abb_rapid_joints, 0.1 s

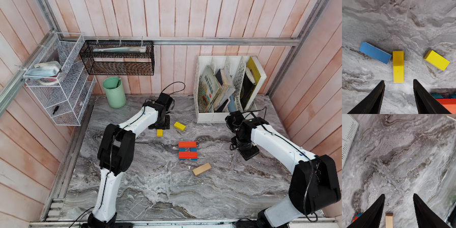R joints 18 91 68 -63 22 82, 292 -279 117, 16 -34 -93, -91 -41 -1, 55. L joints -26 127 105 -48 -9 -24, 470 105 68, 37 0 -93, -1 -100 -1, 54. Camera -120 60 886, 63 -1 -77, -2 -100 0
T_ROB_R: MoveAbsJ [17.6,90.7,67.7,-63.1,22.4,82.1], vmax, fine, tool0;
T_ROB_R: g_MoveTo 55.0;
T_ROB_L: MoveAbsJ [-25.8,127.2,104.8,-47.9,-9.1,-23.5], vmax, fine, tool0;
T_ROB_L: g_MoveTo 54.4;

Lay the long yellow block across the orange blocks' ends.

T_ROB_R: g_MoveTo 55.9;
T_ROB_L: MoveAbsJ [-25.6,127.9,104.2,-46.6,-9.0,-23.3], vmax, fine, tool0;
T_ROB_L: g_MoveTo 64.1;
